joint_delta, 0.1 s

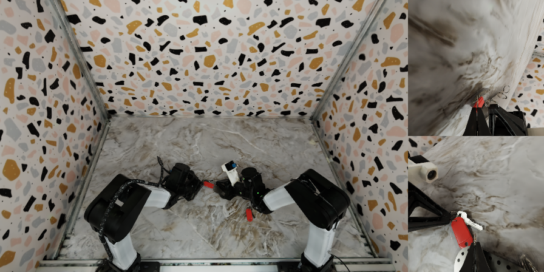R joints 34 111 36 43 -20 12, 330 -13 23, 48 73 -49, 66 -66 -34, 2. L joints -31 100 36 22 16 -83, 328 63 23, 49 -60 -64, 49 -42 76, 2. Camera -115 75 875, 64 -2 -77, -1 -100 2

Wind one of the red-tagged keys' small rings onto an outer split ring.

R500500500500500500498 L492489501556509498498
